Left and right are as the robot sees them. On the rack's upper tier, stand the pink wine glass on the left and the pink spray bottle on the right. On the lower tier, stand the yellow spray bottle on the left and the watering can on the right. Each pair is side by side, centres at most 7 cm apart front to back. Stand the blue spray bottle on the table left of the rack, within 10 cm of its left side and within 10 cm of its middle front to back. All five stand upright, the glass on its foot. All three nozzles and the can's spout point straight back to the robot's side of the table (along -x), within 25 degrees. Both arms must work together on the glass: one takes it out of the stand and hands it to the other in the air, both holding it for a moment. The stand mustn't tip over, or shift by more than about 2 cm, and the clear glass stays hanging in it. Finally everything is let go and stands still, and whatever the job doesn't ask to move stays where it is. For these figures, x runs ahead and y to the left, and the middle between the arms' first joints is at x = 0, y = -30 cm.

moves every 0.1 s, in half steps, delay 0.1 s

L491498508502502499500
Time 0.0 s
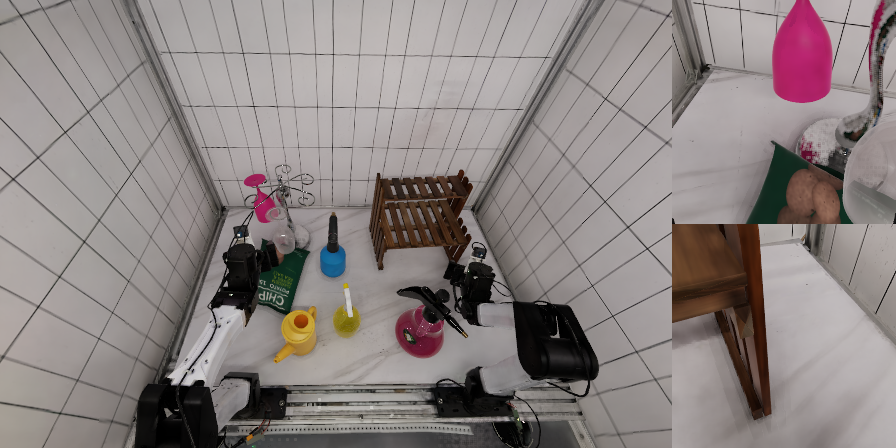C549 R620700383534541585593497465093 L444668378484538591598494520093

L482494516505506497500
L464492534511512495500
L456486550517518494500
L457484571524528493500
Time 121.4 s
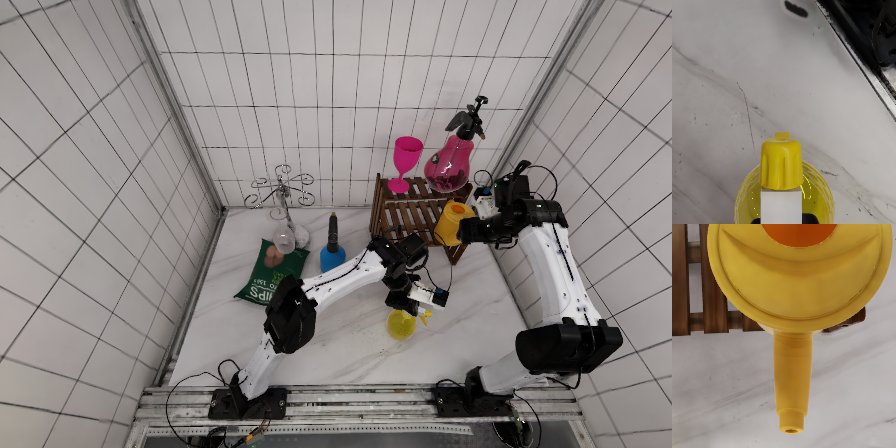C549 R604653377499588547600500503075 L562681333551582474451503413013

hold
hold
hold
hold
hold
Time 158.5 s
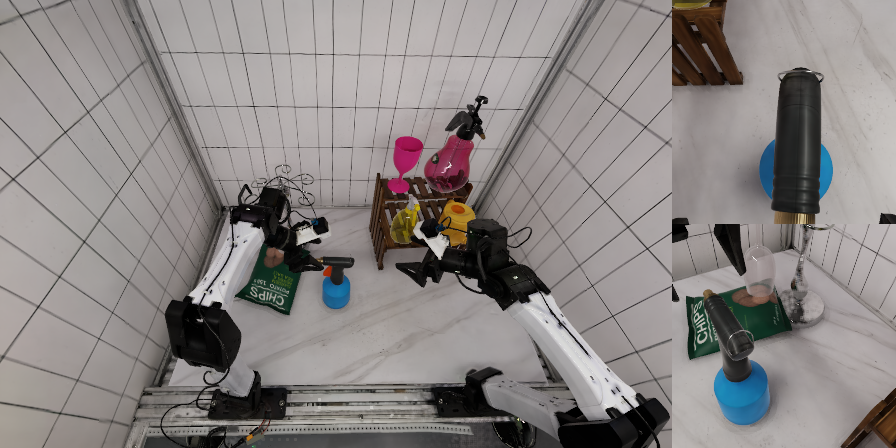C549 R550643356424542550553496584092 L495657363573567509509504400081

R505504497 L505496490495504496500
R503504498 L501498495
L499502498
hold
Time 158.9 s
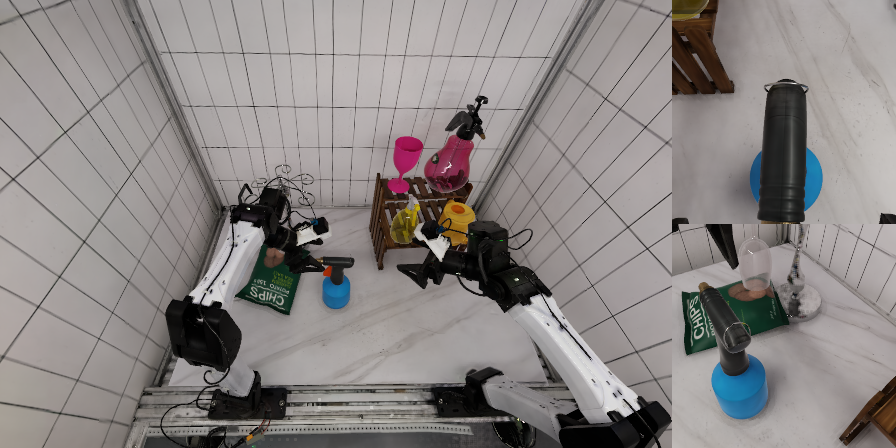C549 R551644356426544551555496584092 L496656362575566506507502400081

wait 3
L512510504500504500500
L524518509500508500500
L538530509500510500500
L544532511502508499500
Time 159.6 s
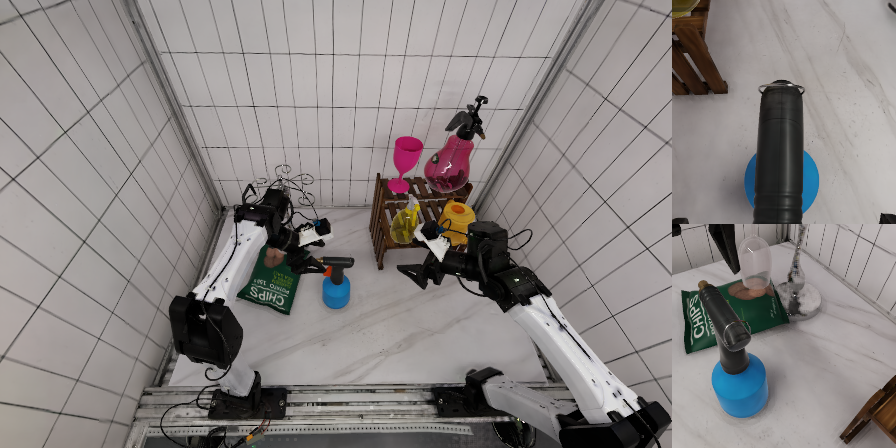C549 R551645356426544551555496583092 L498658362575566503504499400081

L535522511504504500500
L527524509
L522526510
L520530509
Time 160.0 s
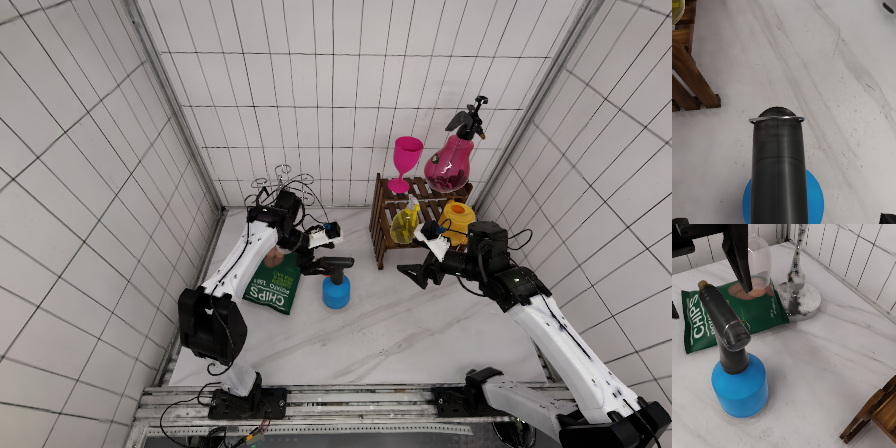C549 R551645356426544551555496583092 L504661362576565500500501400081

L518526510
L513522511
L511522510501494502500
L511524510501494502500
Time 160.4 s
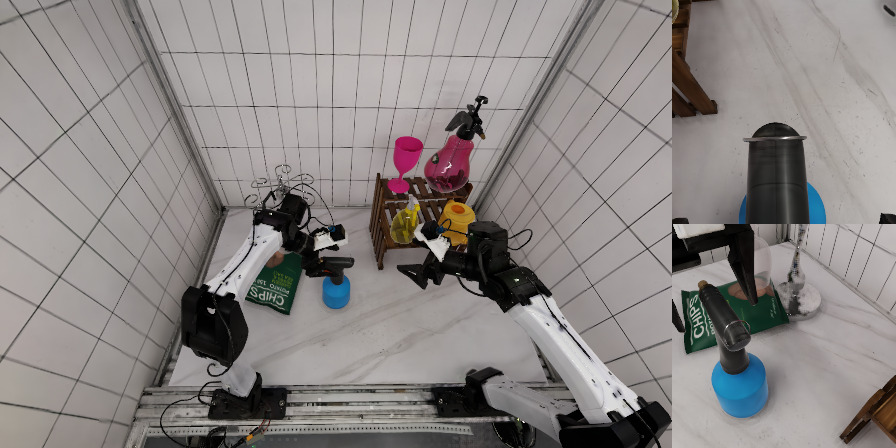C549 R551645356426544551555496583092 L507663362576564500499501400081

L511524510502494503500
L511520510502496503500
L505516509502496503500
L501514509502496503500
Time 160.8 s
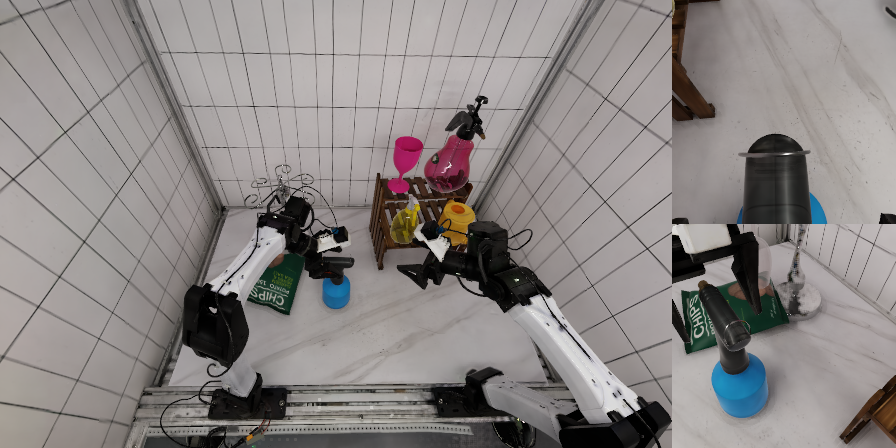C549 R551645356426544551555496583092 L509665362577564500499501400081

L498516508500494504500
L497516507500494504500
L497516507500496504500
L496514505501496506500
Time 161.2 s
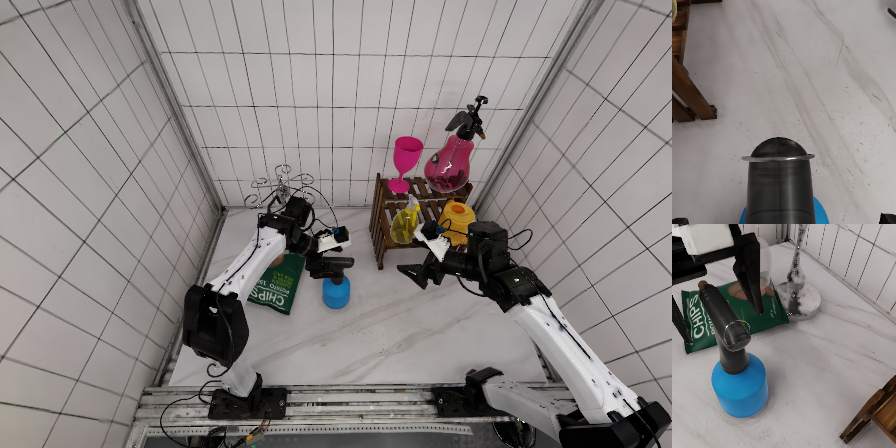C549 R551645356426544551555496583092 L510666362577564500500501400081

L496508505501496506500
L498506504
L499504503
L498502501
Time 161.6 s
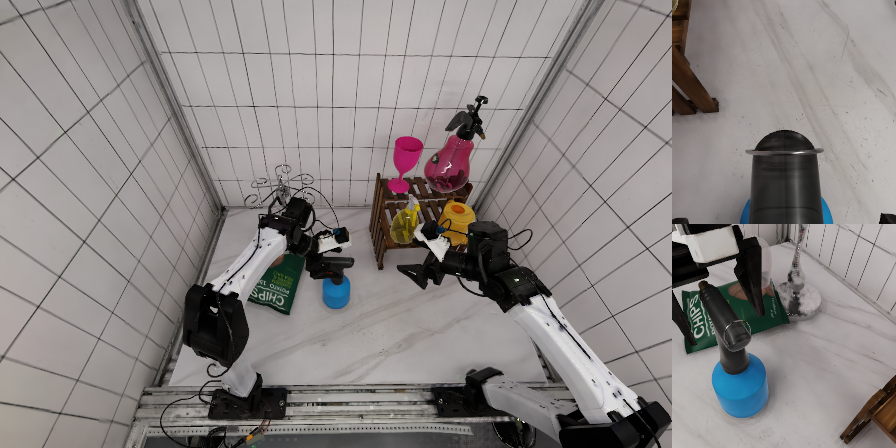C549 R551645356426544551555496584092 L509667363575566502502501400081

hold
hold
hold
L499498498499500498460
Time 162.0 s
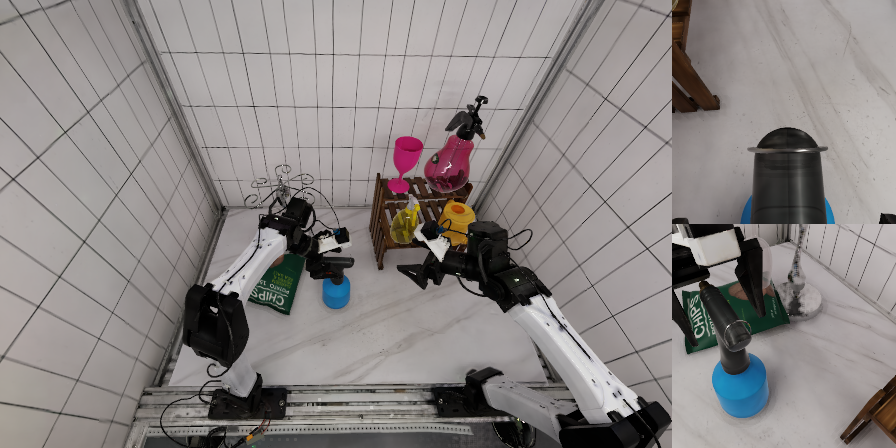C549 R551645356426544551555496584092 L509667363575566502502501400081

L499498498499500498460
L499498498499500498460
L500498500501500497460
L502498499501500497468
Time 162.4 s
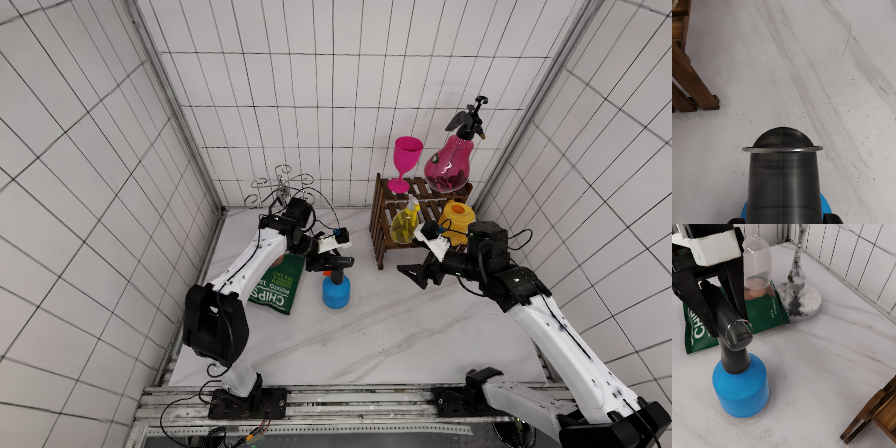C549 R551645356426544551555496584092 L509667363575566502502501400031

L502498499499502498472
L502496499500502500472
L502496499500502500472
L502484499
L500472500
L500458500
L501448502
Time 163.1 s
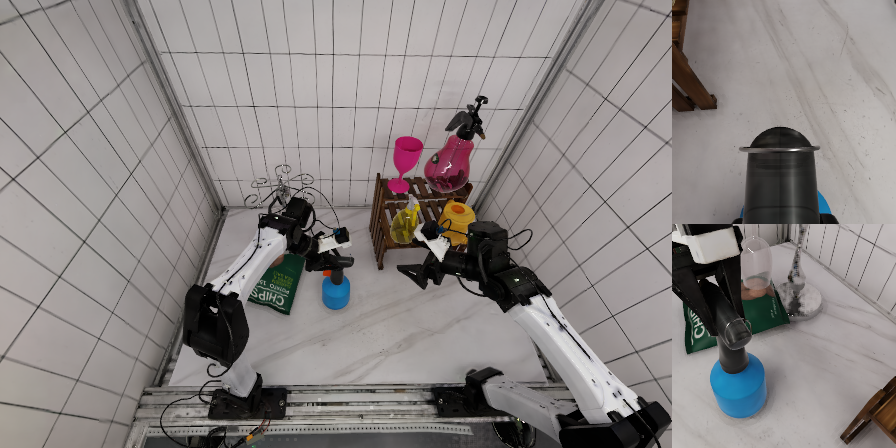C549 R551645356426544551555496584092 L509666363575566501502500400029

L501452502
L501460502
L502476499
L503486501
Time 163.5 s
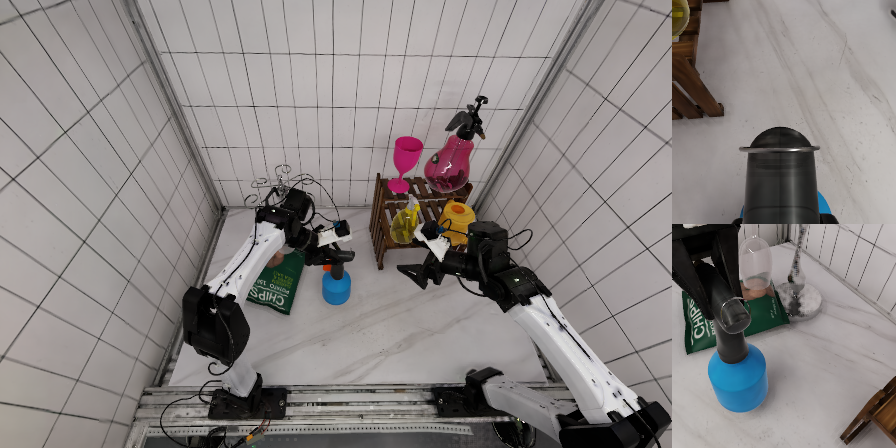C549 R551645356426544551555496584092 L509660363575566502502501400029

L501492502
L502490503
L503488505
L503488505
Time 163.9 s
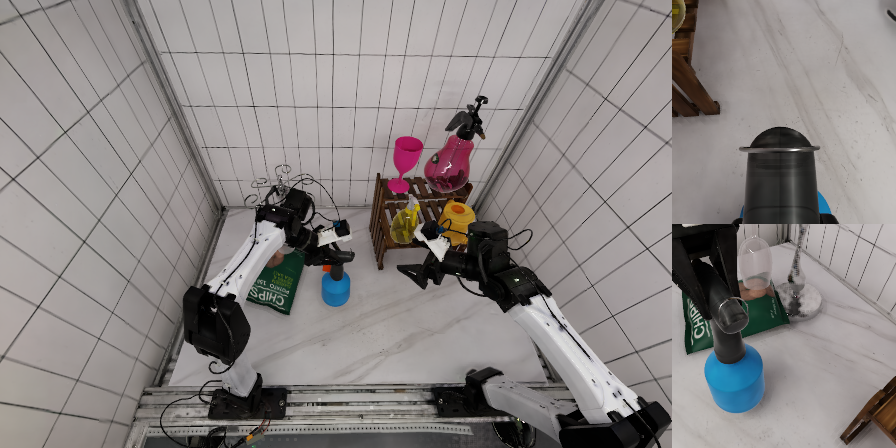C549 R551645356426544551555496584092 L509660363575566501502499400029

L503490505
L502494503
hold
hold
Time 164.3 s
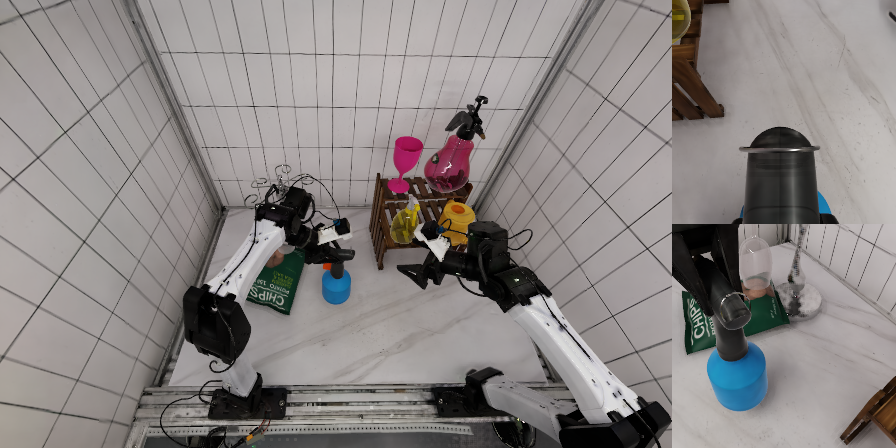C549 R551645356426544551555496584092 L509659363575566502502501400029

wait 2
L507492519500492500490
L514488538499484503490
L526478569498470504490
L533474592497456507490
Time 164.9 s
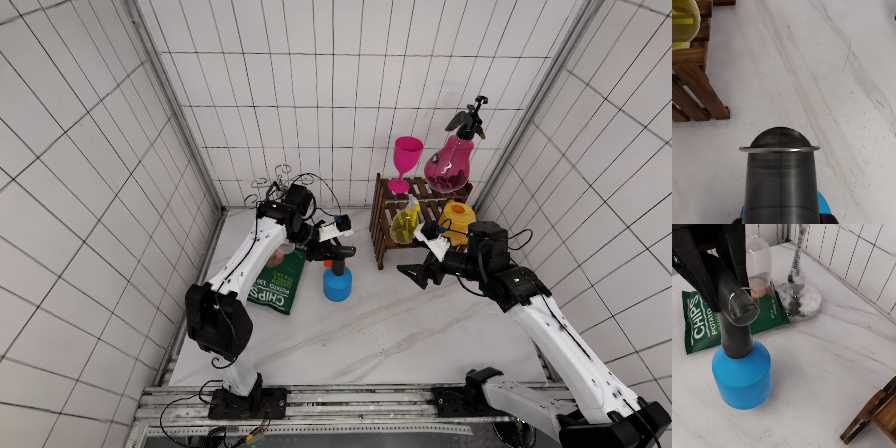C549 R551645356426544551555496584092 L510657366575566504505500400029

L538470608499440505490
L537468614499428505490
L533470608499420503490
L529468609501416502490
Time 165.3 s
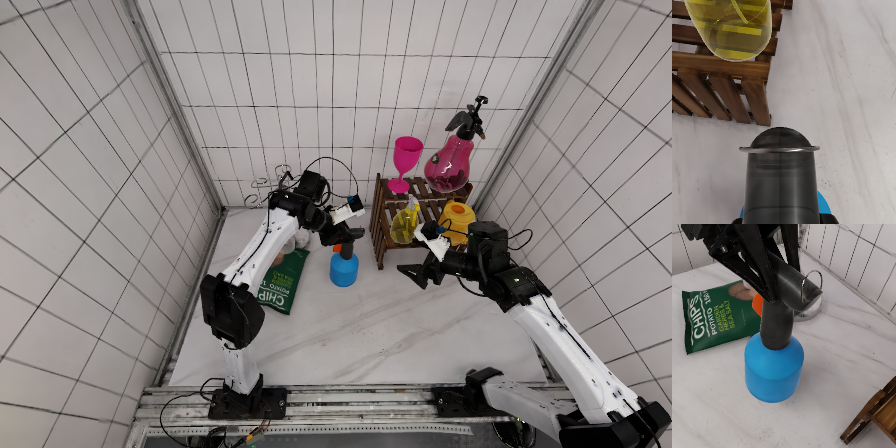C549 R551645356426544551555496584092 L517653379570569519528499404029

L523474603505412501490
L519474601507410500490
L513480595510408501490
L510480593512408500490
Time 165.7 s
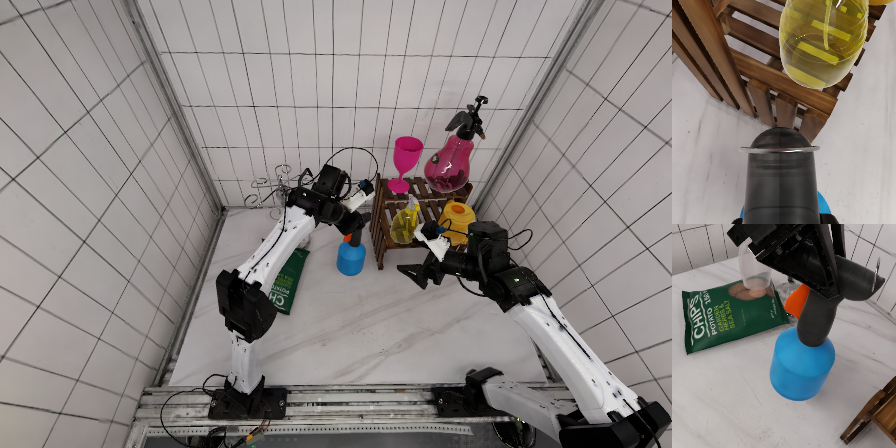C549 R551645356426544551555496584092 L523651389559572538555499417029

L504488587513406499490
L500494580516406500490
L493506570515408498490
L491514562517410497490
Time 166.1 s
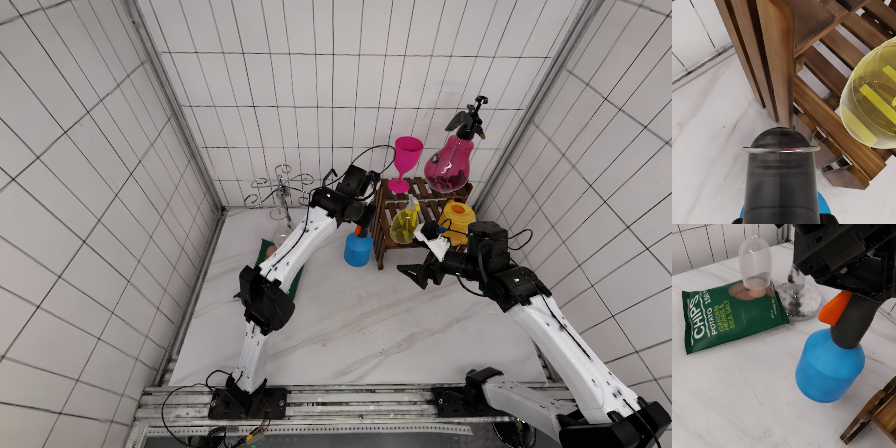C549 R551645356426544551555496584092 L528651398539572558582502442029

L485524552514418496490
L483528545515424493490
L480520536513440494490
L477512528513454494490
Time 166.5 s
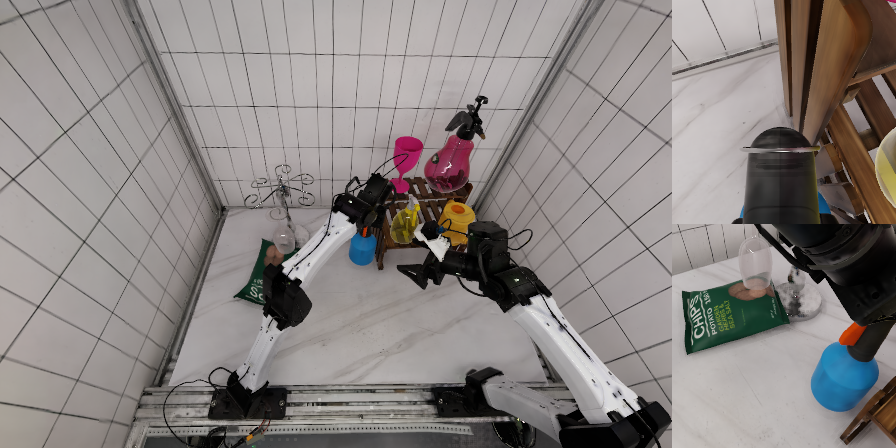C549 R551645356426544551555496584092 L532659405516571569597502475029

L476500522514468496490
L478496518514476496490
L482498516515482498490
L484482517517484497490
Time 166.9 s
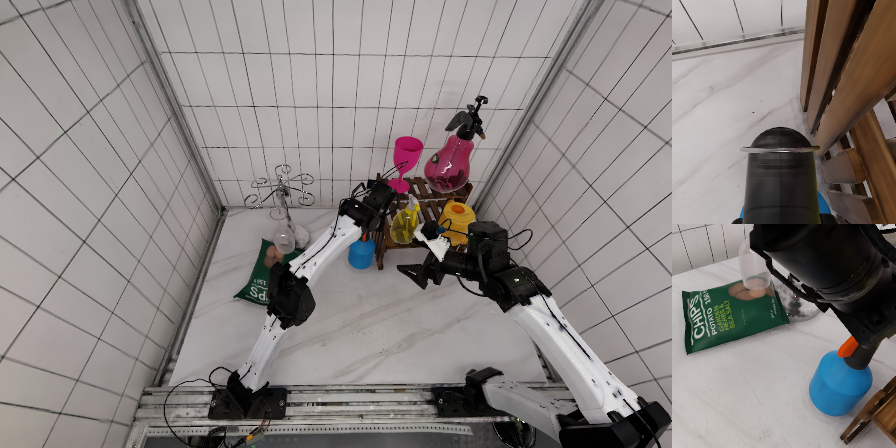C549 R551645356426544551555496584092 L531666406508572569599502485029

L484474517520486495490
L484482517518486496490
L482490513517486497490
L485496514515486498490
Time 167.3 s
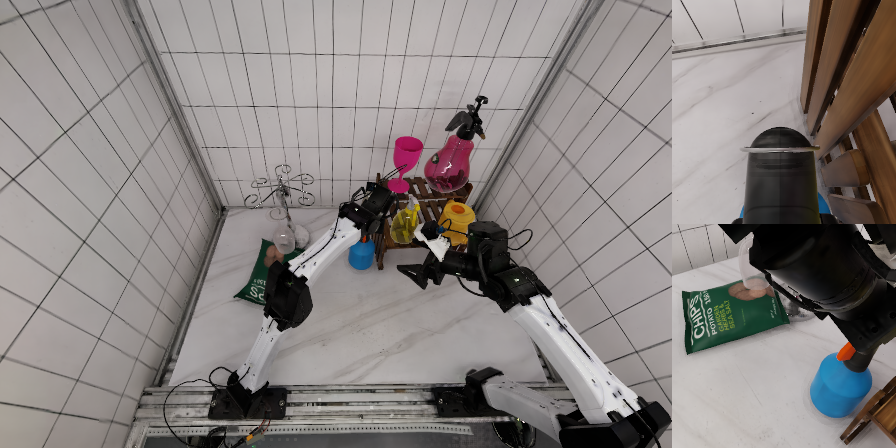C549 R551645356426544551555496584092 L531667406509570570599501486029

L485496514513486499490
L485496514512488500490
L486496511510488501490
L485496509508488502490
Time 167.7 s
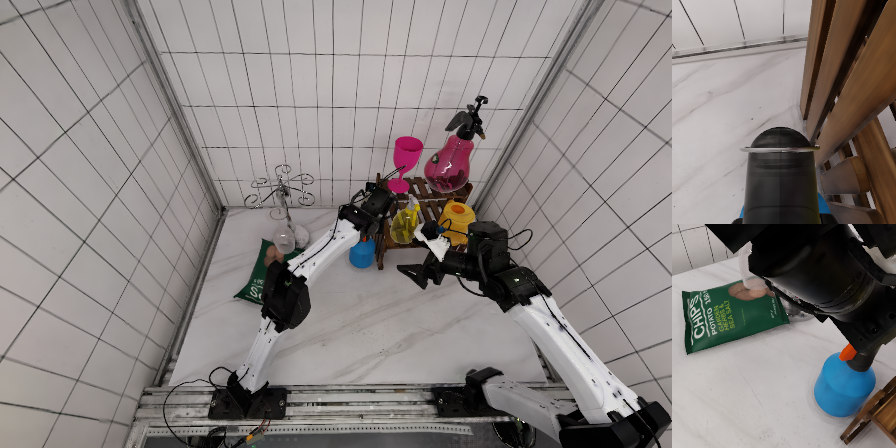C549 R551645356426544551555496584092 L531667407509568572599500487029

L484496508508488502490
L484496508508488502490
L484496508507490503490
L484496505504492502490
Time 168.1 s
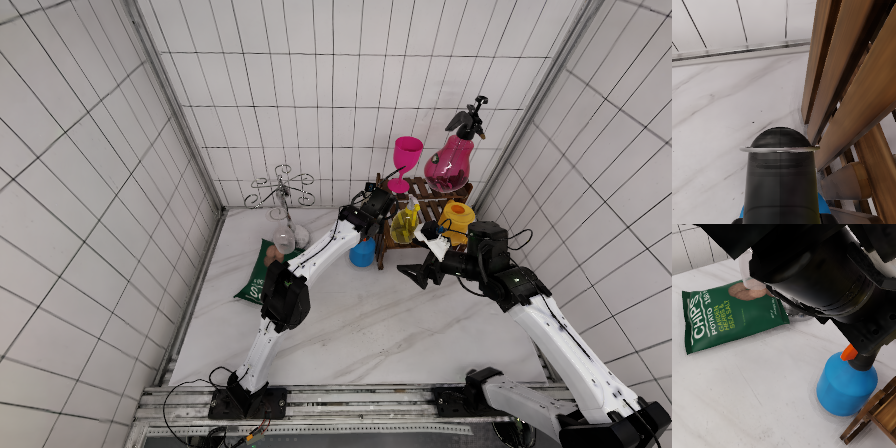C549 R551645356426544551555496584092 L531667407508567573599500489029

L488496503502496503490
L493496500
L495496499
L495496499
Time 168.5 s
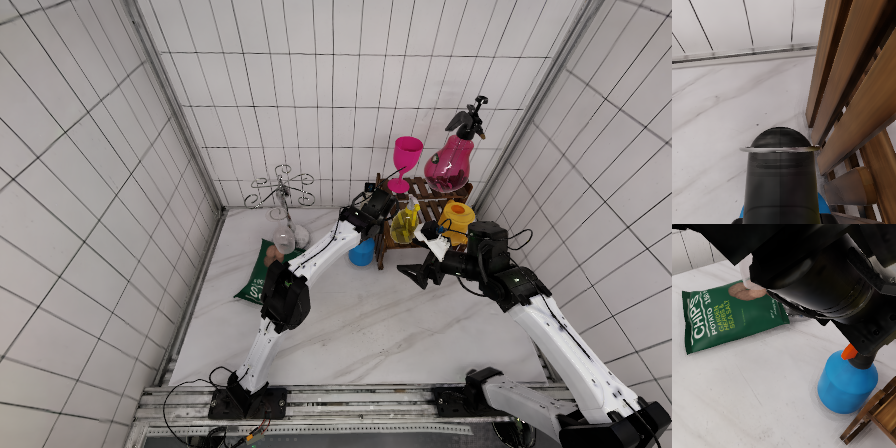C549 R551645356426544551555496584092 L530667407506566575600501492029

L497496499
L499496498
L499496498
L499496498
L499496498
L499496498
L499496498
L499496498
L499496498
L499496498
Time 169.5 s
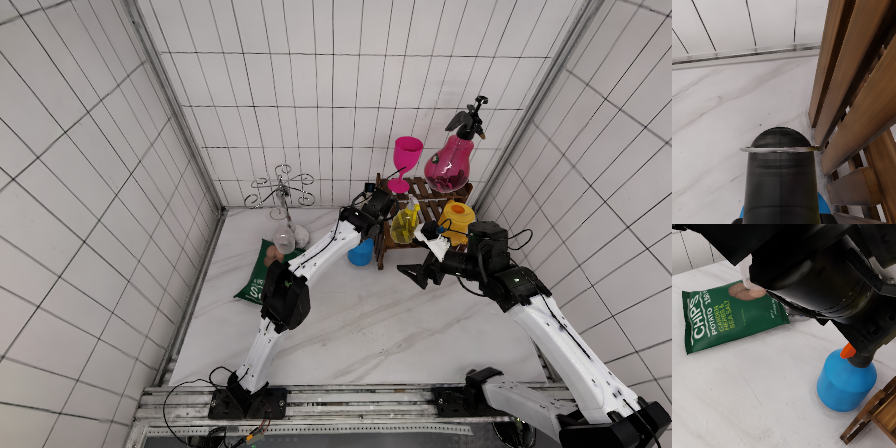C549 R551645356426544551555496584092 L530667407505566575600502492029

L499496498
hold
L500496500
L503496501
L501496502
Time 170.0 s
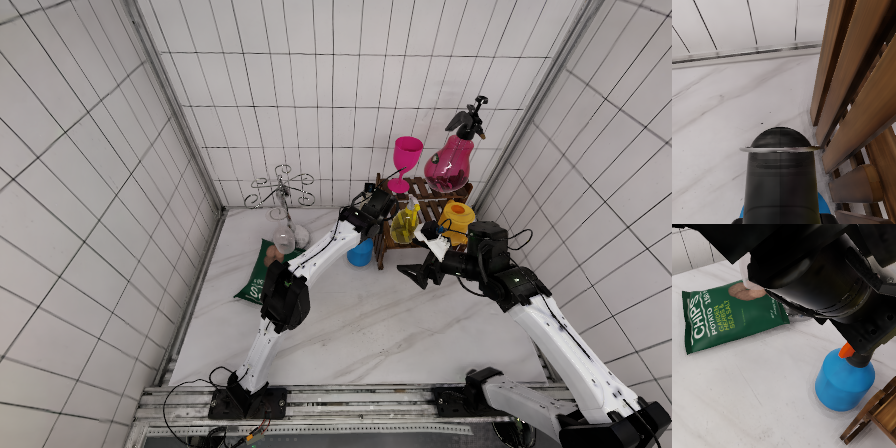C549 R551645356426544551555496584092 L529667407505567575600502491029

L503496501
L504496502
L504496502
L504496502502500496540
L504496502502500496540
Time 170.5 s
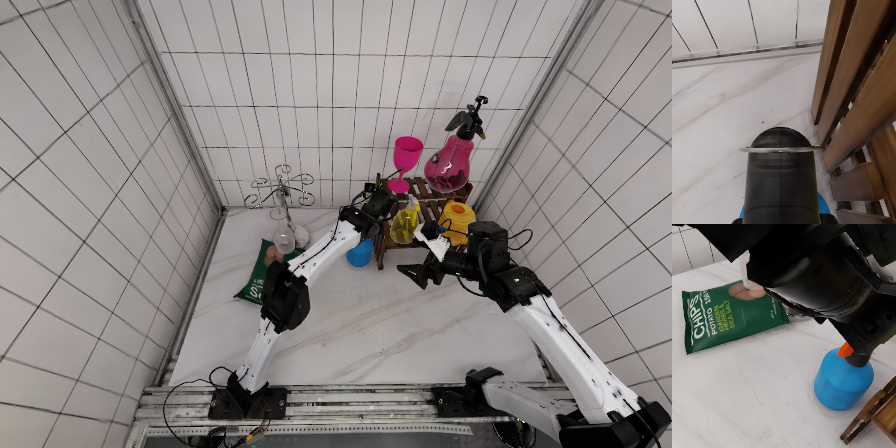C549 R551645356426544551555496584092 L529667407505567574600503491032

L504496502502500496540
L504498502501500497515
L504502502501500497510
L504502502
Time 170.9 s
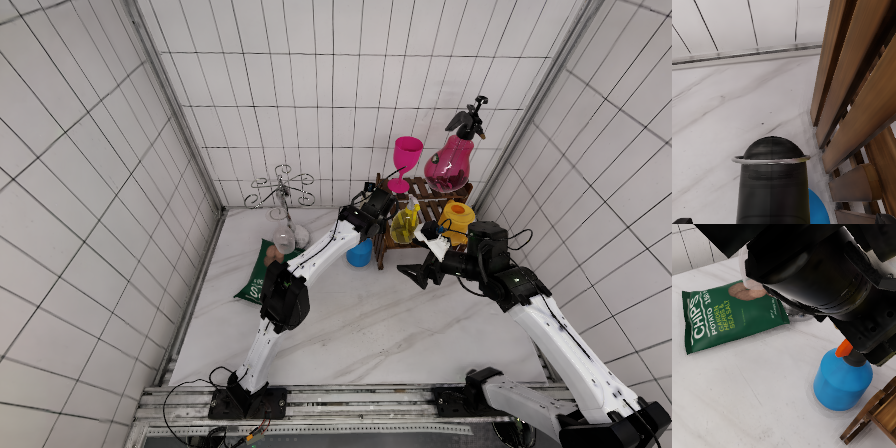C549 R551645356426544551555496584092 L529667407505566575600502491079

L504504502
L501504502
L501504502
L500506500
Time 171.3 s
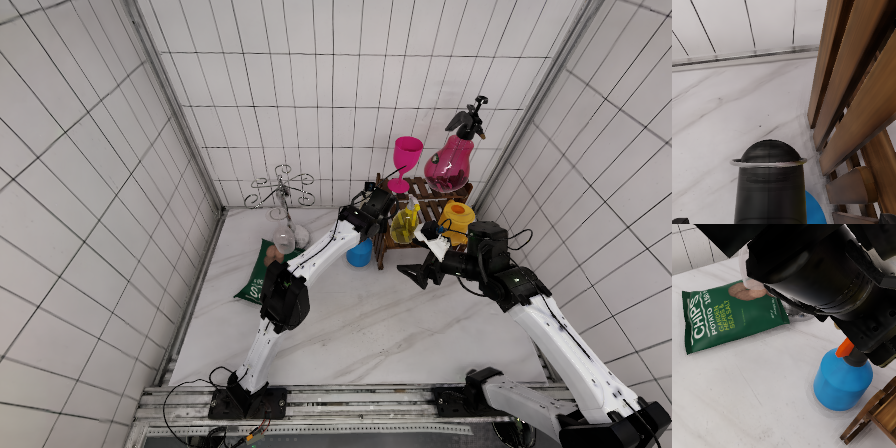C549 R551645356426544551555496584092 L530666407506566575600501491081

L498506501
L498506501
L500506500
L500506500
L500506500
L500504500
L500506500
L500506500
L500504500
L500504500
L500504500
L500504500
L500504500
L500504500
L500504500
L500504500
L500504500
L500504500
hold
L500504500
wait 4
L498492482
L496478467498500504500
L493458443
L490430426
L491402409504500500512
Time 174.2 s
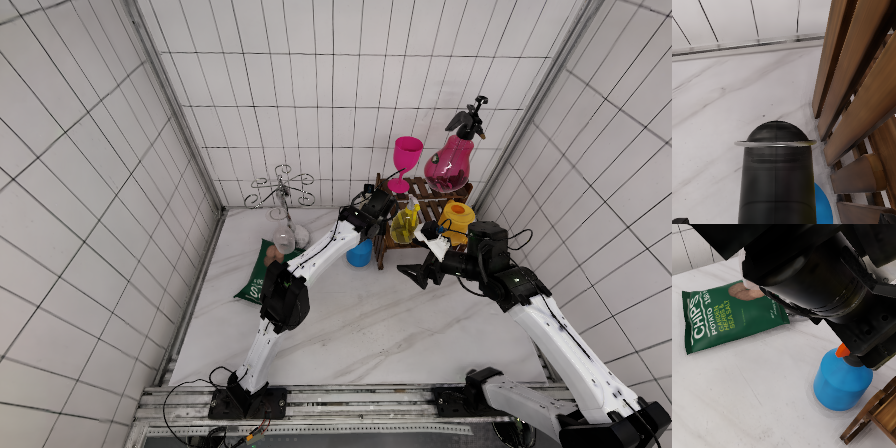C549 R551645356426544551555496584092 L529667404504568573600503491081

L487390402506498499512
L482400405505498501507
L478414410
L478432429502496503500
